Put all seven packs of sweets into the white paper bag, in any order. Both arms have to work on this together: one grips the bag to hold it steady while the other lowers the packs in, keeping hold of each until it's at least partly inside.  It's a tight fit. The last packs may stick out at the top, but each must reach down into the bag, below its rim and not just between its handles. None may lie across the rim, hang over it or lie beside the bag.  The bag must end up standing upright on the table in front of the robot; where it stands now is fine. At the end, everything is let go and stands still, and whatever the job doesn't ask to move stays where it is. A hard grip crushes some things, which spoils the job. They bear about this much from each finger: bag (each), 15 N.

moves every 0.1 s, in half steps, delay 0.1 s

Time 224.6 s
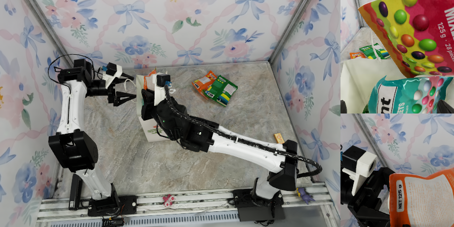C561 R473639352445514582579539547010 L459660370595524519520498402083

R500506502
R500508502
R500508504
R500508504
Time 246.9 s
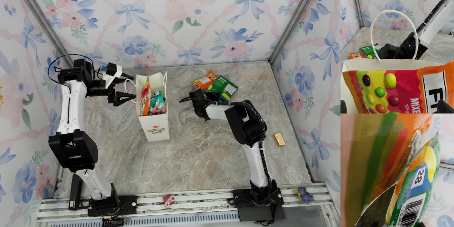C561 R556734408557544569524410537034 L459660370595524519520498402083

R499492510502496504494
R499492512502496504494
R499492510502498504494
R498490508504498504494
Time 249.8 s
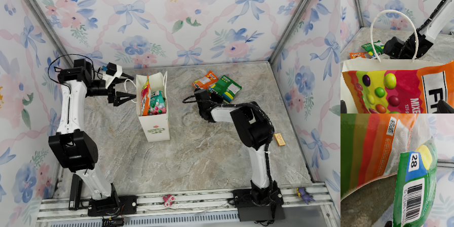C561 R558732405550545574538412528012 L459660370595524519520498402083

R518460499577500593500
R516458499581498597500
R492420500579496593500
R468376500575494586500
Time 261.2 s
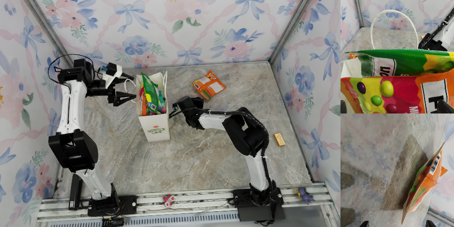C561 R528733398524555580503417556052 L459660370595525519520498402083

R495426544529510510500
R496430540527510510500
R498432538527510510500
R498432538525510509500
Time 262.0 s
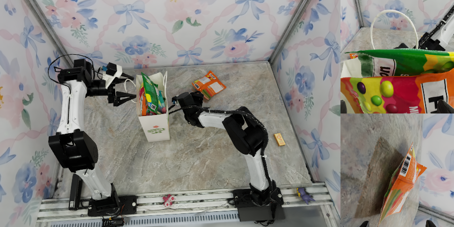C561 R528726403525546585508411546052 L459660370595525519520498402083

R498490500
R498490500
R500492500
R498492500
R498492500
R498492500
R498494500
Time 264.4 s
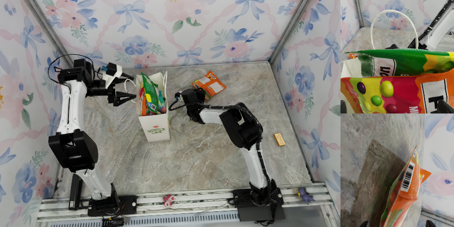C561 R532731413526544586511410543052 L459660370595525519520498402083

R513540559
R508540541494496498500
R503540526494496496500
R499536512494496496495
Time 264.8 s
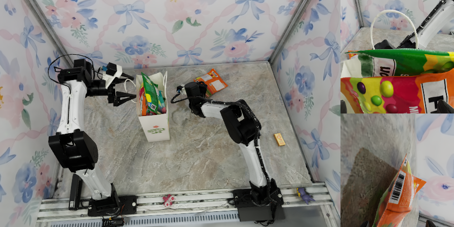C561 R534731422525543587512410542052 L459660370595525519520498402083

R498536506492498496495
R500536504492498496494
R500534506494500496494
R502534506494500496494
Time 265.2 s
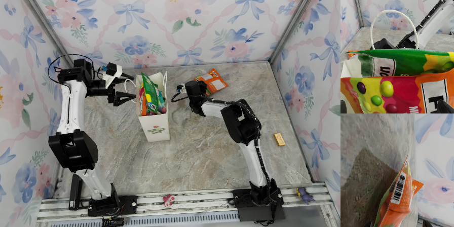C561 R533730423524544586511410543045 L459660370595525519520498402083

R502532506496500496494
R502534504496500496494
R502534504496500496494
R502534504496500496494
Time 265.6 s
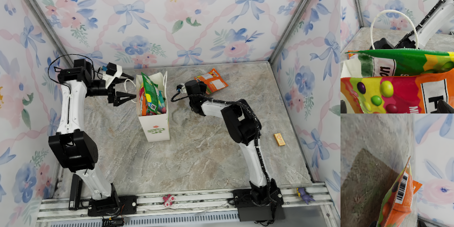C561 R533730423524544586511410543036 L459660370595525519520498402083

R502534504496502496494
R502534504496502496494
R502534504496502498494
R504532502496502498494
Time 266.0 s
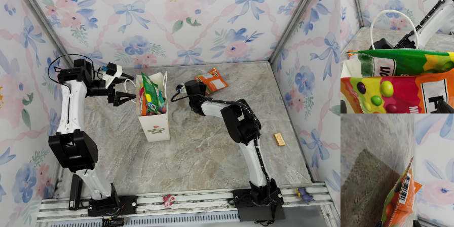C561 R533731424524544586511410543027 L459660370595525519520498402083

R506522500496502498494
R504508502500502498494
R502498502500500500494
R500498500500500500494
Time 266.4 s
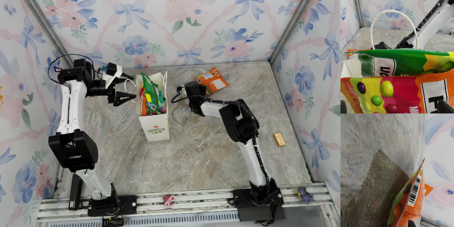C561 R534734424525546585510411545018 L459660370595525519520498402083

R500500500500500500494
R500500500500500500495
hold
hold
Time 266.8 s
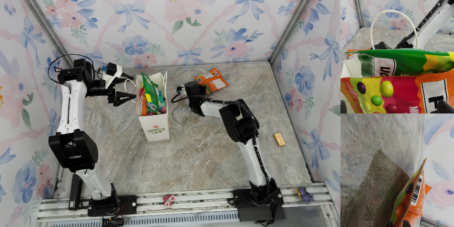C561 R534734424525546585510411545011 L459660370595525519520498402083

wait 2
R500500500500500500508
R500500500500500500508
R500500500500500500505
hold
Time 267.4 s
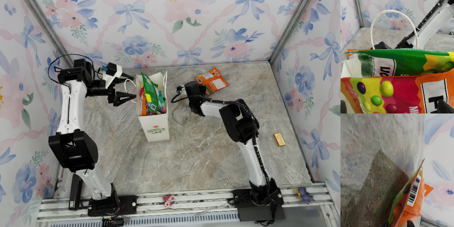C561 R534734424525546585510411545018 L459660370595525519520498402083

hold
hold
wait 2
R500500500500500500491
R500500500500500500491
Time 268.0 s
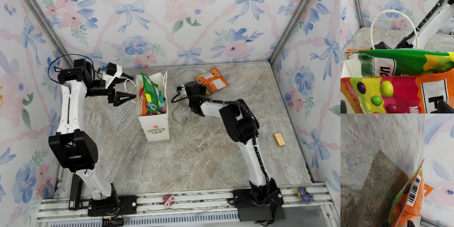C561 R534734424525546585510411545016 L459660370595525519520498402083

R500500500500500500495
hold
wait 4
R500500500500500500508
R500500500500500500508
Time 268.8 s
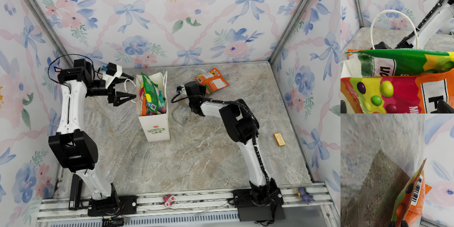C561 R534734424525546585510411545009 L459660370595525519520498402083

R500500500500500500505
hold
R500500500500500500492
R500500498500500500492
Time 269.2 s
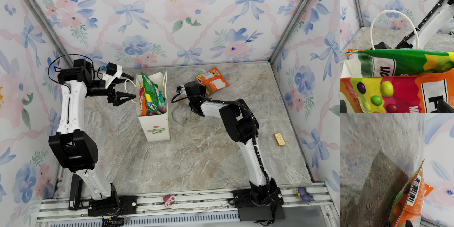C561 R534734424525546585510411545013 L459660370595525519520498402083

hold
hold
hold
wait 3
R497500488500500500540
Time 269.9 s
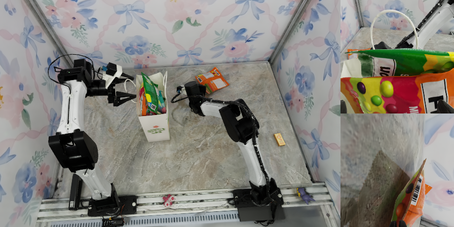C561 R534734424525546585510411545005 L459660370595525519520498402083

R493500476500500500540
R495502480500514500529
R499500488502530500509
R498502494500536500505
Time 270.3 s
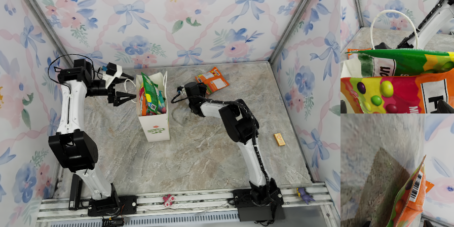C561 R534734423528545585511411543050 L459660370595525519520498402083

R496512496500536500500
R510524499496526498500
R522526505492516496500
R529522520492508496500
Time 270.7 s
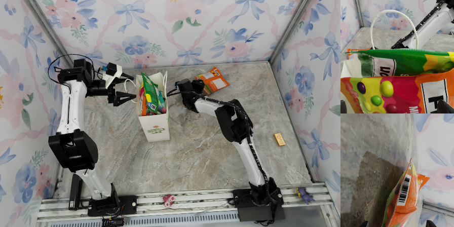C561 R533733426539543581519410539052 L459660370595525519520498402083

R530514534494506498500
R530508532
R521508521
R508508506494498498495
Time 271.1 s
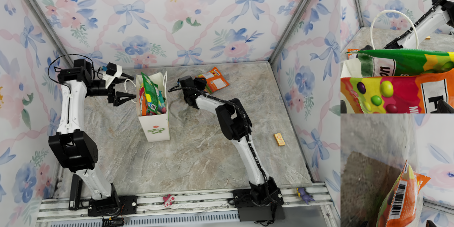C561 R537733431543543580520410538052 L459660370595525519520498402083

R496506502494496498495
R494504502494494498494
R494502504494496498494
R496500504496496500494
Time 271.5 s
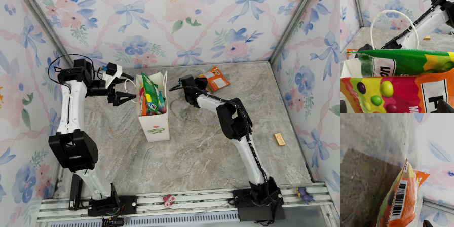C561 R538733431543543579519410539045 L459660370595525519520498402083

R496500504496496500494
R496502502496496500494
R498502502496496500494
R498502502498498500494
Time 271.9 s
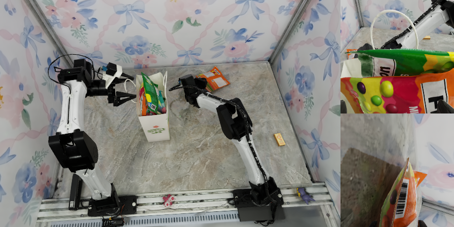C561 R538733431543544579519410539036 L459660370595525519520498402083

R498502502498498500494
R498500502498498500494
R498500502498498500494
R498500504498498500494
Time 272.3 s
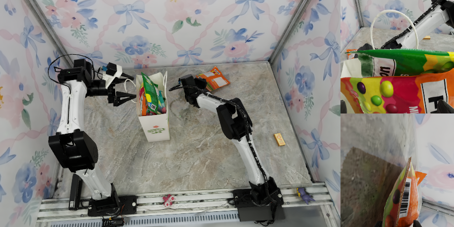C561 R538733431543544579518410540028 L459660370595525519520498402083

R500500504500498500494
R500500502500500500494
R502504500500500500494
R500502500500500500494
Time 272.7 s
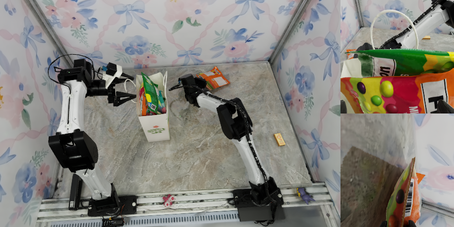C561 R538732432542544579518410541019 L459660370595525519520498402083

R500502500500500500494
R500502500500500500494
hold
hold
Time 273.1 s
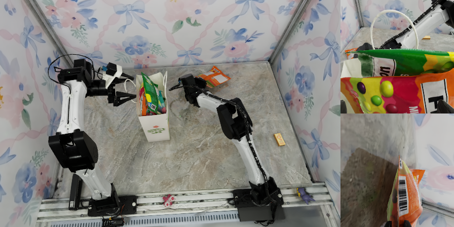C561 R538732432542544579518410540012 L459660370595525519520498402083

hold
R502492498503500510500
R504480496509500519500
R515454491520500541500
R525428481531500560500
R542398474539500580500
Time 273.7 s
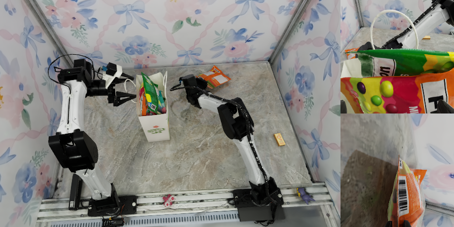C561 R539733431538545581526411537011 L459660370595525519520498402083

R547372479553500593500
R551358479564502604500
R551350481572500610500
R517330483570500606500
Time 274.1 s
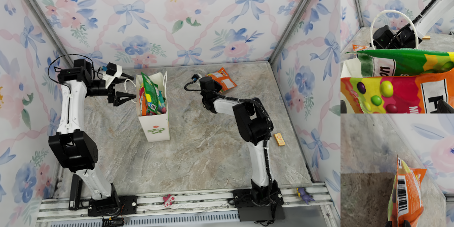C561 R551725424525545586558422524011 L459660370595525519520498402083

R483312483566498600500
R441294481559494582500
R418286469552490565500
R402288458543488547500
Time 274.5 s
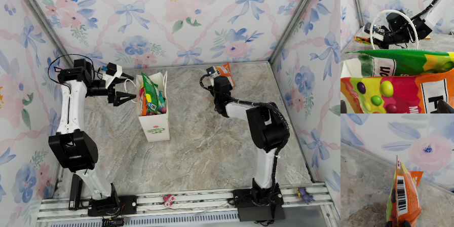C561 R554708421513532594585448506011 L459660370595525519520498402083

R399300448534488534500
R407310439527490524500
R422312433523494519500
R436310422521496517500
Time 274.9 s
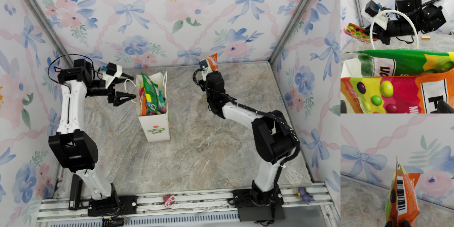C561 R537687415501523597590458509011 L459660370595525519520498402083

R447310413521498517500
R457314403521498517500
R464318396519498517500
R476324388517496517500
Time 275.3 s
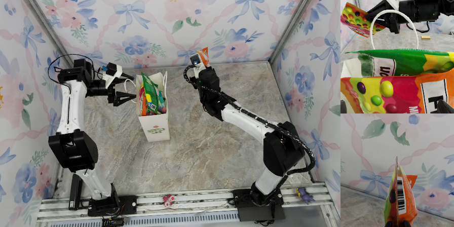C561 R525666403496518598591460511011 L459660370595525519520498402083

R485326385517496519500
R501330378515496519500
R509334374515498519500
R526344367513496519500
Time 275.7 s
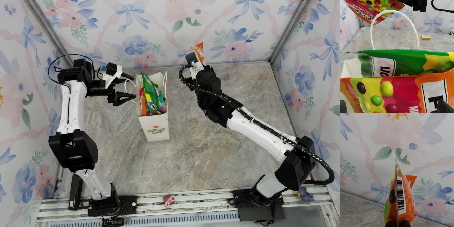C561 R519646388490513599592463514011 L459660370595525519520498402083

R540352364513496521500
R542362362511494523500
R536366362511492525500
R500376366510488529500
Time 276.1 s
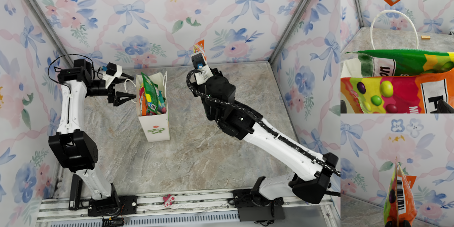C561 R519627368484508598593467518011 L459660370595525519520498402083

R471392374508486529500
R432416394506484530500
R405436416504486530500
R382466433502486528500
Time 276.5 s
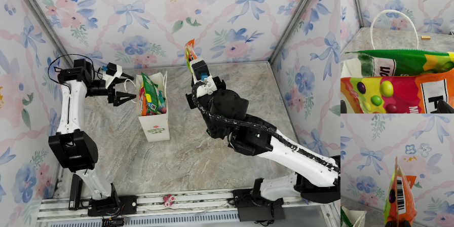C561 R510611348472501596593477527011 L459660370595525519520498402083

R370480434502486530500
R376482425500484534500
R387470415500484540500
R416460421500486542500
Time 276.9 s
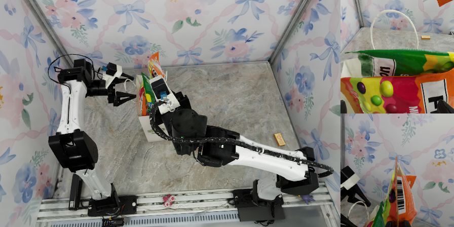C561 R484615338462501593591480537011 L459660370595525519520498402083

R442458433498490540500
R480458461498496534500
R505456480498500530500
R521456491499502524500
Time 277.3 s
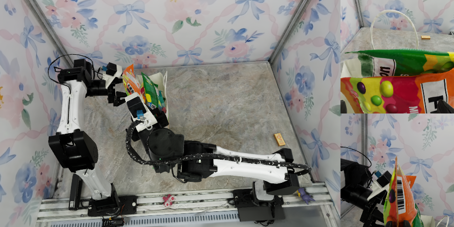C561 R471616328457498590589488543011 L459660370595525519520498402083

R521458491499500522500
R519462491499498520500
R517464491499498520500
R516466493499498516500
